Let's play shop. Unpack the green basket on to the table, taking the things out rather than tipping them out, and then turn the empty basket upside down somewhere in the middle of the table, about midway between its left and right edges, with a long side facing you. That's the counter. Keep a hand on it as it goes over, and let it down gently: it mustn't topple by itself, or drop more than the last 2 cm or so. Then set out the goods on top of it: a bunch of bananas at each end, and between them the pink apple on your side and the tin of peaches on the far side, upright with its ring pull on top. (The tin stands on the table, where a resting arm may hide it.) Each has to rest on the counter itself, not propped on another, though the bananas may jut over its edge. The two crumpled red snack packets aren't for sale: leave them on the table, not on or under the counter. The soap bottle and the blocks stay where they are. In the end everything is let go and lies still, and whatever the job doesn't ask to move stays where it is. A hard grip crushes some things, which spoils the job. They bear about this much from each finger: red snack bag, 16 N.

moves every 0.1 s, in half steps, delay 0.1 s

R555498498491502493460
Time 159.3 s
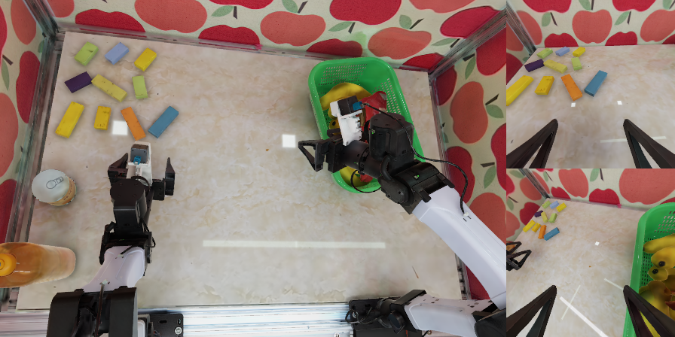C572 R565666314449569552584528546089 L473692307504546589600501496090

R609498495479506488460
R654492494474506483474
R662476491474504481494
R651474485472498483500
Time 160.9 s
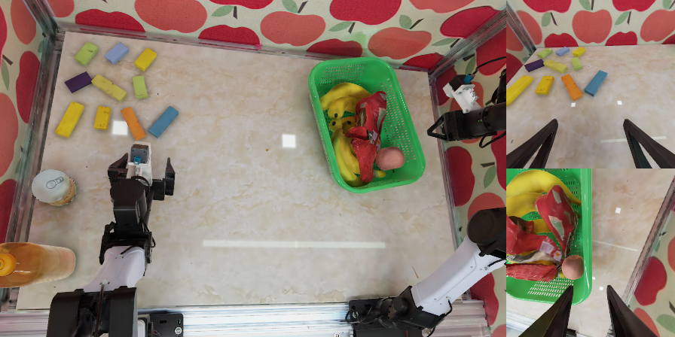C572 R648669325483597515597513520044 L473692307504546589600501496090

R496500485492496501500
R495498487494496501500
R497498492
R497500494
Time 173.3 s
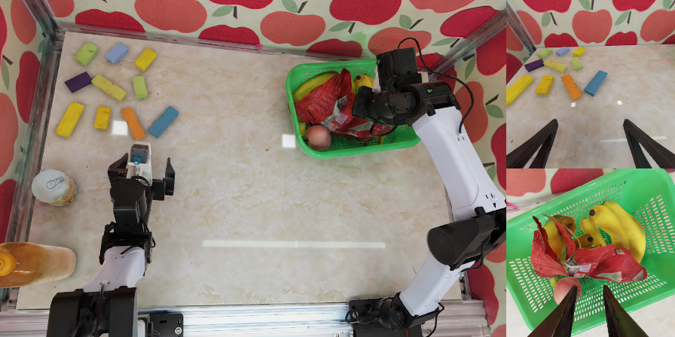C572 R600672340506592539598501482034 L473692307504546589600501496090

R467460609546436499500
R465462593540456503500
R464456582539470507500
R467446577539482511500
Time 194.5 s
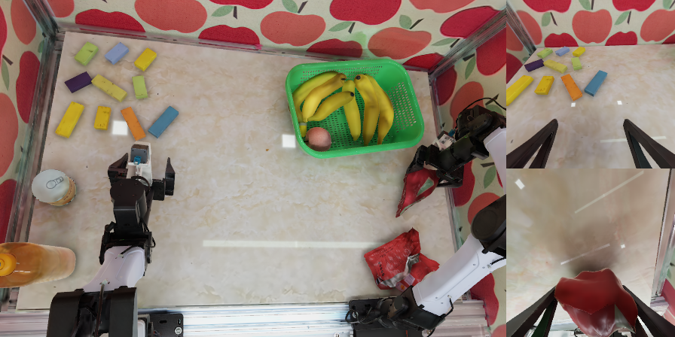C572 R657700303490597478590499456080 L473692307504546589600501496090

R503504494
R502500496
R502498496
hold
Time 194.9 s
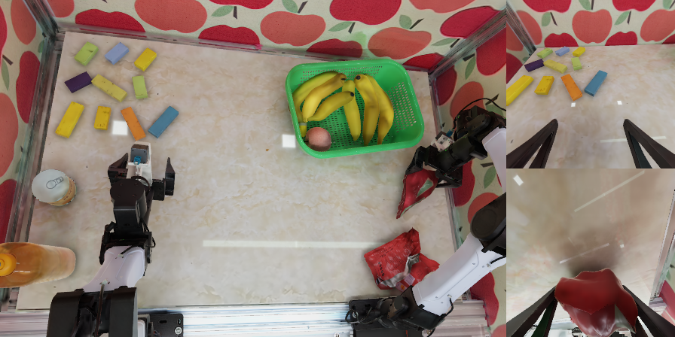C572 R657701302490597477591499458080 L473692307504546589600501496090

hold
hold
hold
hold
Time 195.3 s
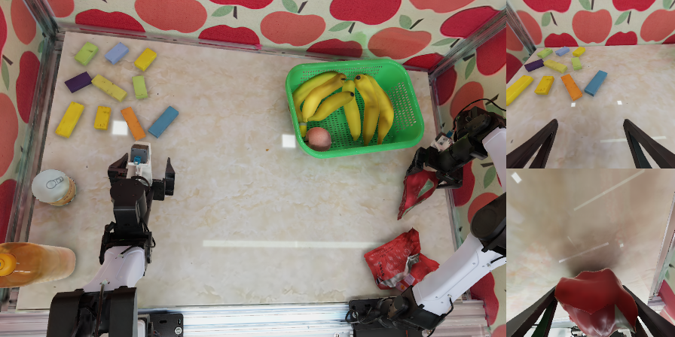C572 R657701302490597476591499458080 L473692307504546589600501496090

hold
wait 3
R498498502500502500514
R498498502500502500509
R498500502500502500506
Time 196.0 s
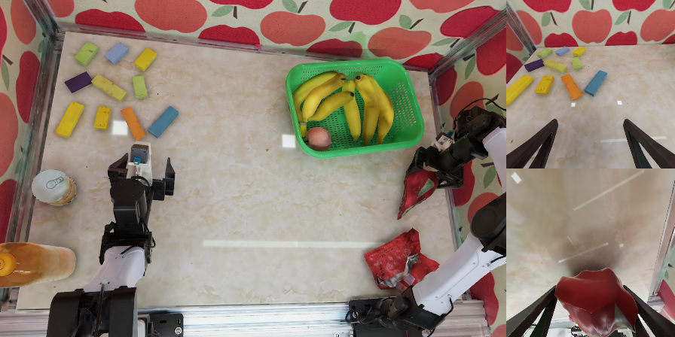C572 R657701302491597476591498458085 L473692307504546589600501496090

hold
hold
hold
R498448502504500498500
R496394502511500495500
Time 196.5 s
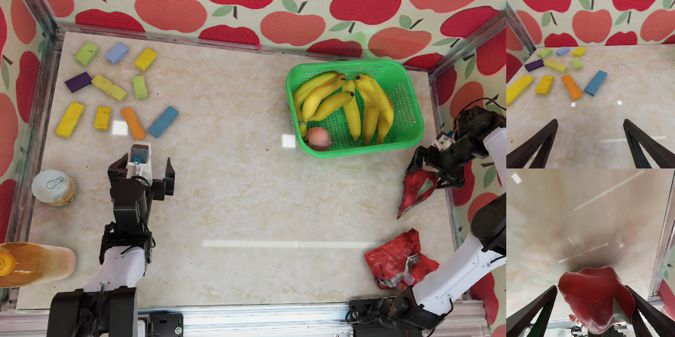C572 R657701302491597476591498458088 L473692307504546589600501496090

R462364514520488500500
R427352522528478505500
R382368530531462512500
R352394539532450520500
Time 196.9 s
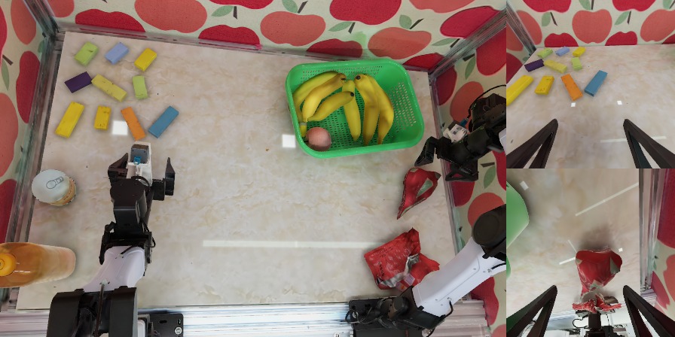C572 R653685305493598484593501462088 L473692307504546589600501496090

R340418542531444524495
R344428546531444526495
R343442550531452524500
R341452552530458522500
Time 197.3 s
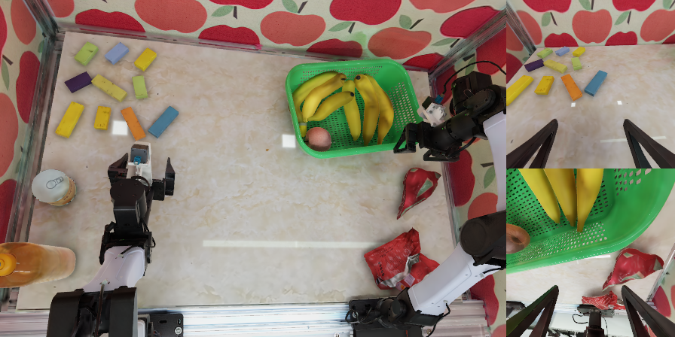C572 R629674312486599493599513489084 L473692307504546589600501496090

R339482552522468519500
R340508558516476516500
R350532559511486513500
R360542558507492513500
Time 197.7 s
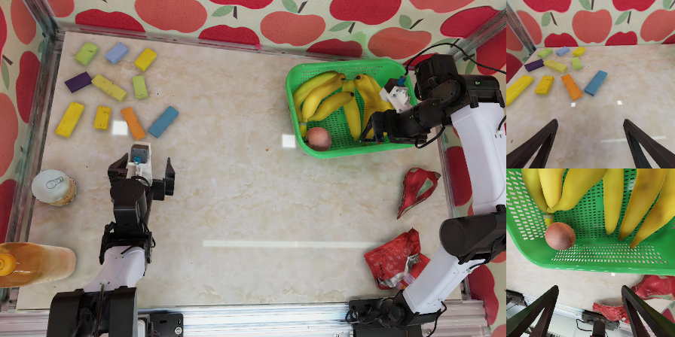C572 R604671318480598498597520510084 L473692307504546589600501496090

R394528548507498511500
R423512541509500511500
R459498527509504509500
R480492520509504507500
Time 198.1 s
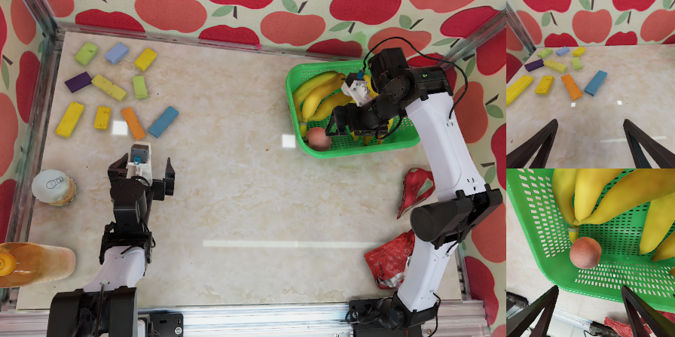C572 R587678324478597497596522515084 L473692307504546589600501496090

R488494515507502507500
R490494515507502505500
R490494515507500505500
R490494515507500505500
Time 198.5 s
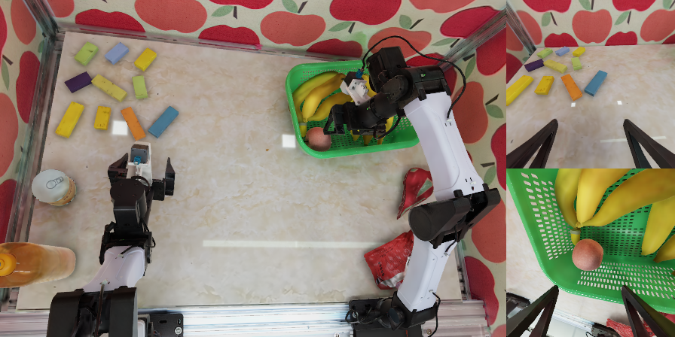C572 R587678324477597498596523513084 L473692307504546589600501496090

R492494513507500505500
R493494511505500505500
R495494505
R498496502
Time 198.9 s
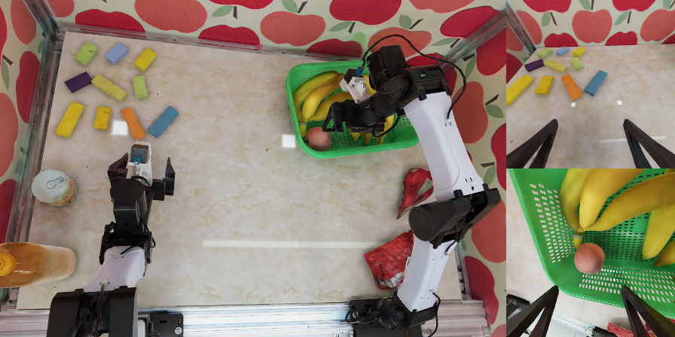C572 R586677326476597500596524514084 L473692307504546589600501496090

R500496500
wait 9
R488540501494500497500
R478582501488500497500
R474612501487500494500
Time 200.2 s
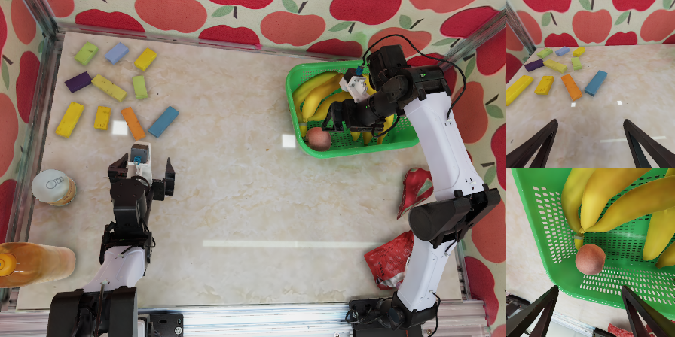C572 R585678326475597501596525514084 L473692307504546589600501496090

R470634497487500494500
R476618497489500495500
R484588502494502497500
R491552511
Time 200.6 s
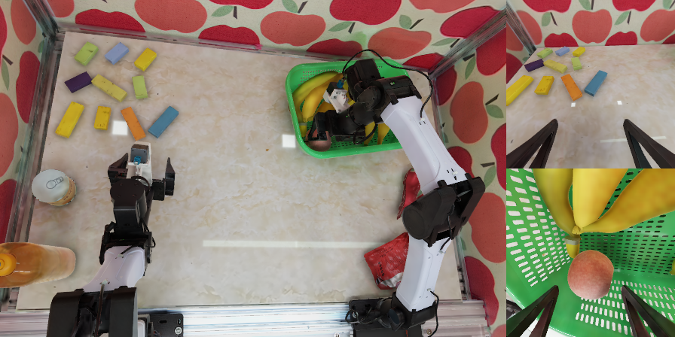C572 R581693325476597494596524513084 L473692307504546589600501496090

R495538505
R498532500
R499532494494500497500
R501532492493500495500
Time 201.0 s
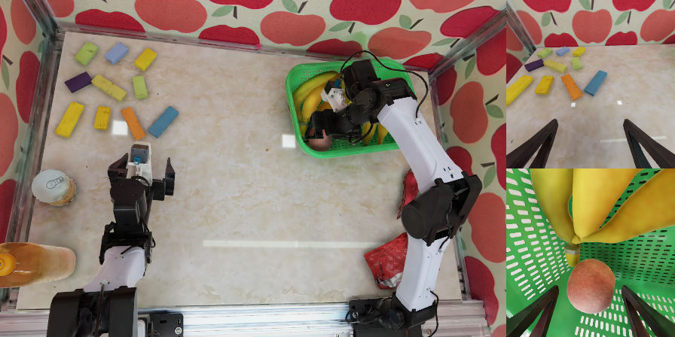C572 R581694327476597497596525512084 L473692307504546589600501496090

R501532490493500495500
R501530490493500495500
R501522492494500497500
R500510496
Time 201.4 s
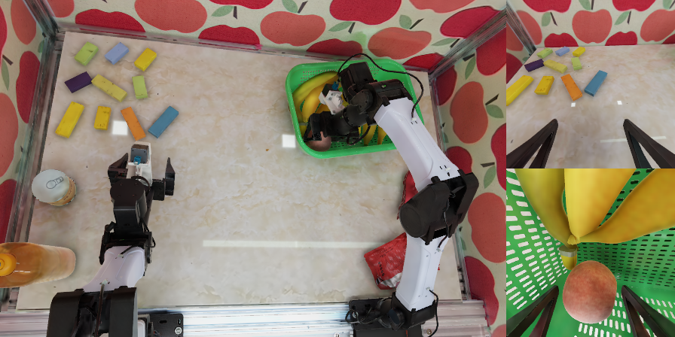C572 R580697326476597495596524512084 L473692307504546589600501496090

hold
hold
hold
R502498500500500498460
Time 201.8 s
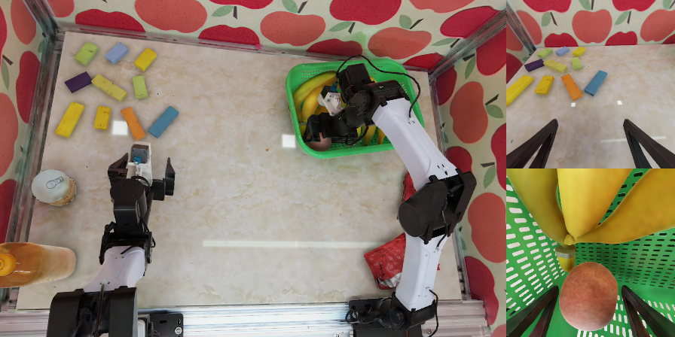C572 R581698326477597494596524511084 L473692307504546589600501496090

R502498500500500500460
R500498500500500500460
R500498500500500500460
R500498500500500500460
